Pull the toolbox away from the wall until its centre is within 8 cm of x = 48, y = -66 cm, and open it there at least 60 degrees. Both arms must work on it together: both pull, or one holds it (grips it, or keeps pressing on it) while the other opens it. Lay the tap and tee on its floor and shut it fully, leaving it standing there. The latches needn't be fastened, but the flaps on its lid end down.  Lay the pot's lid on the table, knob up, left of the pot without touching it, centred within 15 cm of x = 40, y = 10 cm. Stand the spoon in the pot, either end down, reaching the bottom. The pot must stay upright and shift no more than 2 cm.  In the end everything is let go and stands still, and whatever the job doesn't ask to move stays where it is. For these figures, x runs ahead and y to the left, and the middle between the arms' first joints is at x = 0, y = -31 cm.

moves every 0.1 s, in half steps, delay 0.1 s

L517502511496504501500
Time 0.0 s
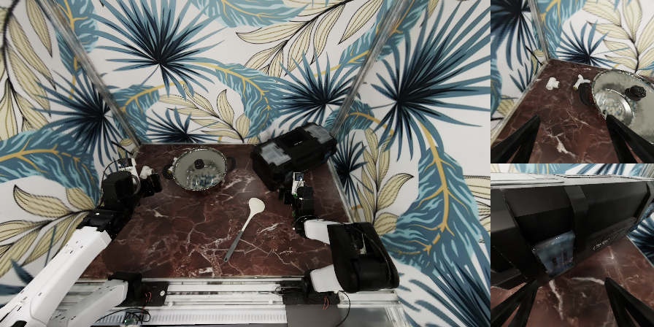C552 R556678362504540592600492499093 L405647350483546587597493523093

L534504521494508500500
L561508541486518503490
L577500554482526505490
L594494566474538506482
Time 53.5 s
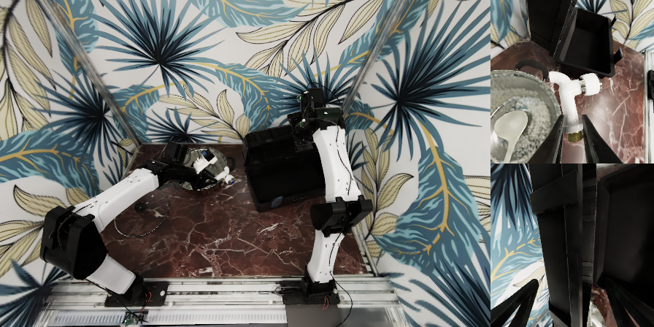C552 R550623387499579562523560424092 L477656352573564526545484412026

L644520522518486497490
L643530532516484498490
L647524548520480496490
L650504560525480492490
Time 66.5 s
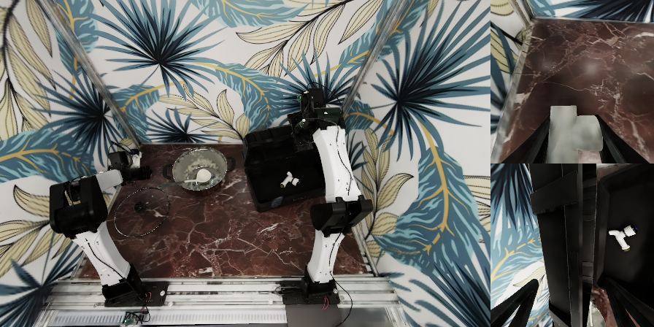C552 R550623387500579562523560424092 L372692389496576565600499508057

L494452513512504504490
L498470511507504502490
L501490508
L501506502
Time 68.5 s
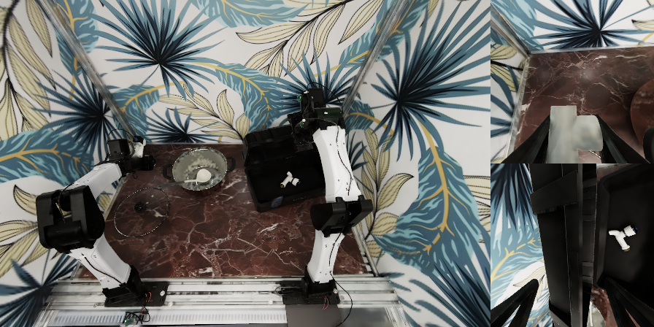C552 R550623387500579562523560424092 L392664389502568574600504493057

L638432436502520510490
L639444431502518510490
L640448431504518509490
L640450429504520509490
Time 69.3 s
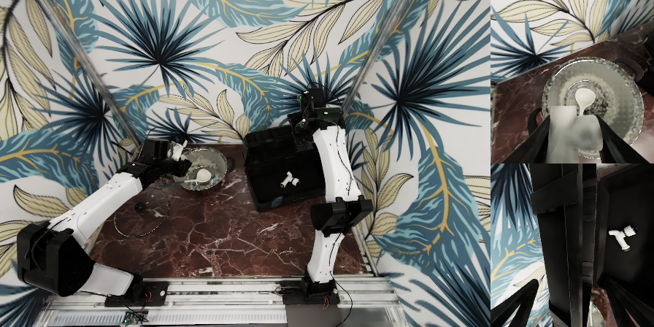C552 R550623387500579562523560424093 L444650369522566571591512460057

L637486438500516504490
L640486446501516504490
L644490461503514501490
L648502473500514500490
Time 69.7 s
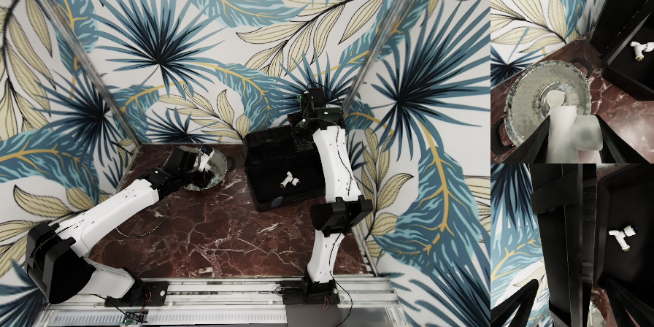C552 R550623387500579562523560424093 L470650358532568566583514446057

L650518483497514499490
L650524489497514497490
L651530503496512495490
L654534511496512495490
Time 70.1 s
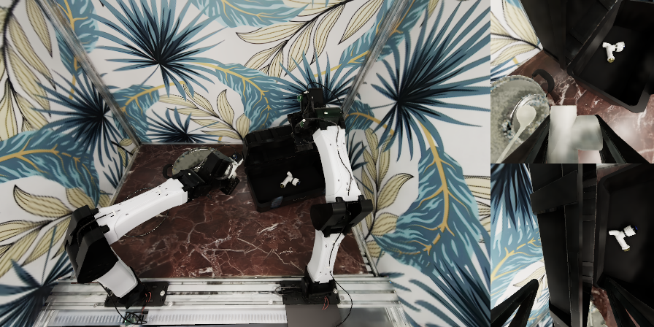C552 R550623387500579562523560424093 L495656355539571558575512435057

L652540527495512493490
L648550533493514494490
L634556540492514495490
L622562543492512495490
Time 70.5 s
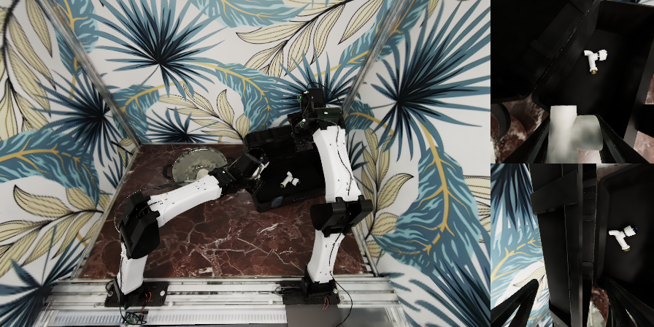C552 R550623387500579562523560424093 L517664360545572553570509429057

L599560541490510497490
L583560537491510499490
L561560526491510499490
L542562520492508501490
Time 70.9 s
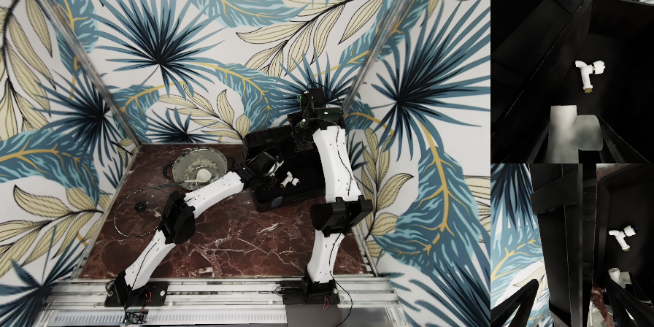C552 R550623387500579562523560424093 L535676370550572548566504425057

L520568507493506505490
L510570503493504505490
L497570499492502507490
L497570503494500507490
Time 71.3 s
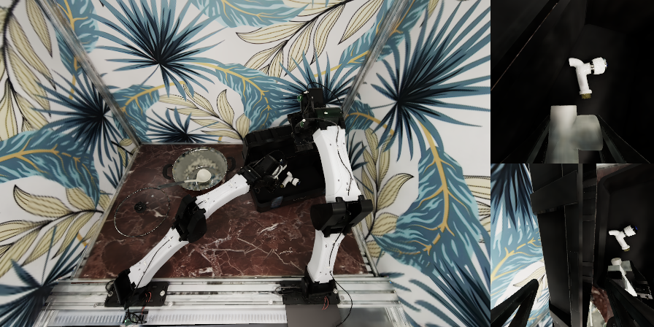C552 R550623387500579562523560424093 L538684370550574544564502423057

L498568505497500508490
L500562504498500505490
L504536505
L506516504
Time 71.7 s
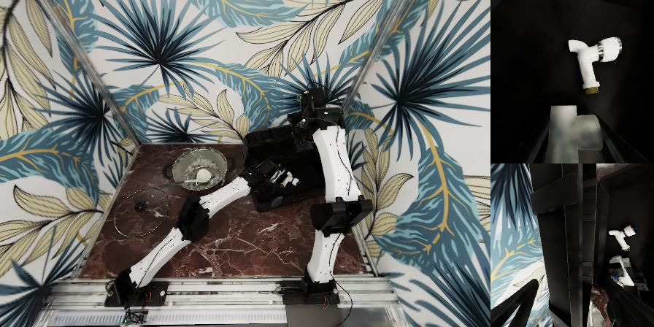C552 R550623387500579562523560424093 L537695370547578541564502423057

L507506506
L507506506
L506506504
L504506505
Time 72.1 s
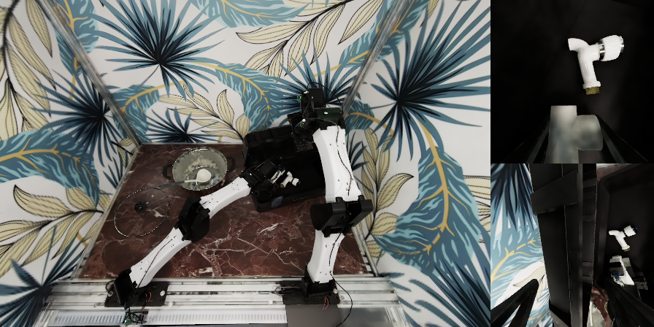C552 R550623387500579562523560424093 L537695370548578541564501423057

L504508505502500499515
L501510504501500502515
L500510500501500502514
L498504501
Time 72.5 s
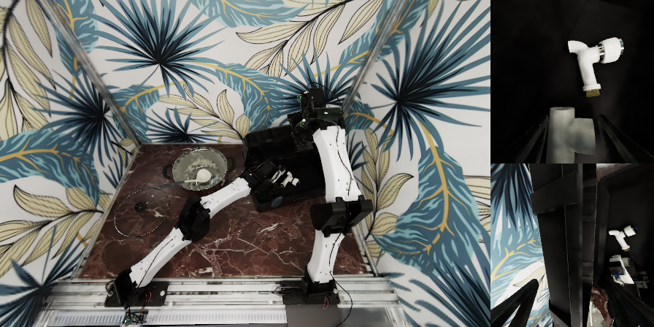C552 R550623387500579562523560424093 L538696371548577542564502423071

hold
L499494498
L499494498
L499494498
L499496498
L499496498
L499496498
L499496498
L499496498
L500494500
L498494501
L498494501
L500494500
L500494500
L500494500
L500472500501500497500
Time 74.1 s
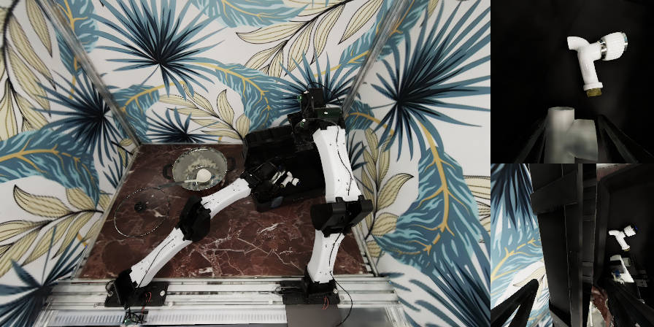C552 R550623387500579562523560424093 L538697371548578541564502423071

L502450499504500494500
L504424500505500492500
L506400500508500488500
L506390500510502487500
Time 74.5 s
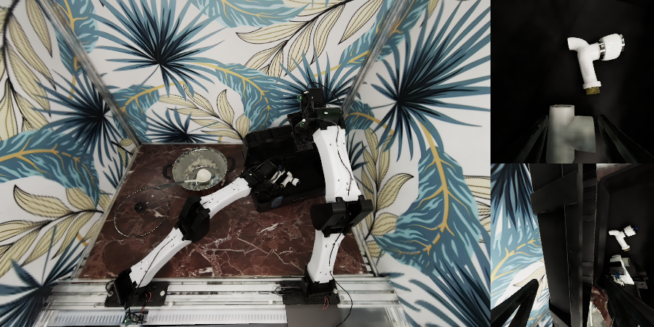C552 R550623387500579562523560424093 L537693370548577541564502423071

L504388499510502487500
L492404495509502490500
L480424488505504492500
L464442480504506494500
